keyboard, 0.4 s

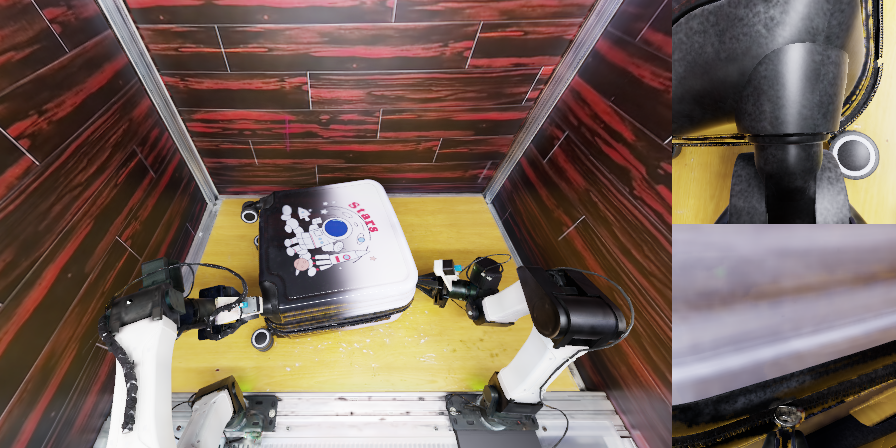R 217 690 347, -96 9 26, 27 4 96, 8. L -225 603 231, 43 82 37, 14 35 -93, 52. Camera 797, -1 78 63, 100 1 0

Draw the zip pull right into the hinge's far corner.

R> a12 w67 q2 x5 L> x38
